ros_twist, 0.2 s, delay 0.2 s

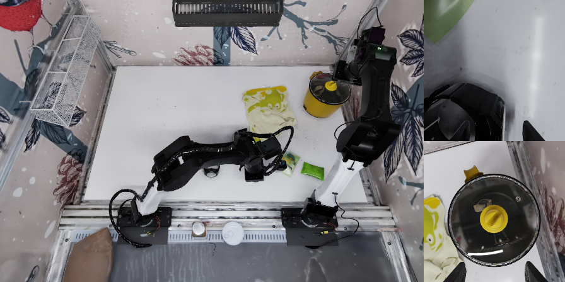R 469 -434 235, 46 -13 -88, -27 -96 0, 55. L 160 -116 32, -1 -23 -97, -100 0 1, 47. Camera -154 45 931, 46 1 -89, 1 -100 -1

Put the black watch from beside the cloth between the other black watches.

right_twist: {linear: {x: 0.000, y: 0.000, z: 0.000}, angular: {x: 0.00, y: 0.00, z: 0.00}}
right_gripper: {position: 0.055}
left_twist: {linear: {x: 0.103, y: 0.027, z: 0.145}, angular: {x: -0.05, y: -0.02, z: 0.16}}
left_gripper: {position: 0.048}
